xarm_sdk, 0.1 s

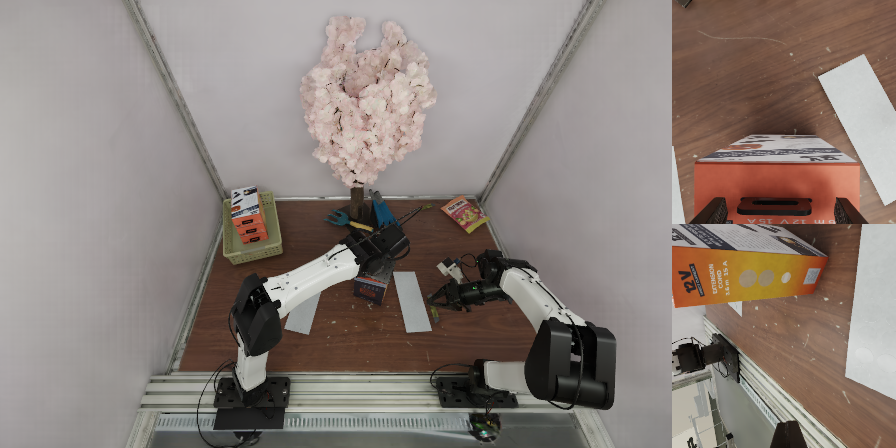R 205 -199 141, 5 80 -60, 3 -60 -80, 1. L 291 -40 186, 43 -17 -89, -40 -92 -2, 61. Camera -120 59 887, 64 2 -77, 0 -100 -2
right.set_servo_cartesian([205.4, -199.4, 140.6, -126.7, -3.1, -1.3])
right.set_gripper_position(12)
left.set_servo_cartesian([291.4, -39.9, 185.8, -178.9, -27.3, -24.0])
left.set_gripper_position(559)

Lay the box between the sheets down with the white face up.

right.set_servo_cartesian([205.4, -199.3, 140.8, -126.7, -3.1, -1.3])
right.set_gripper_position(21)
left.set_servo_cartesian([290.8, -38.4, 181.9, -179.1, -26.3, -23.7])
left.set_gripper_position(558)
